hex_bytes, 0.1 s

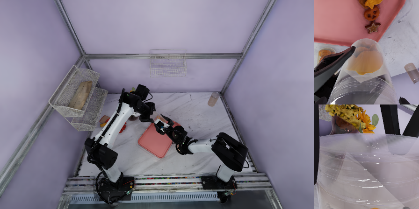R 8 706 450, -63 0 78, 67 -51 54, 63. L -26 647 436, 45 87 19, 13 -28 95, 66. Camera 899, 0 78 63, 100 0 0

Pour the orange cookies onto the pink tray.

80080080080080080074C8017F57888118007FF76F
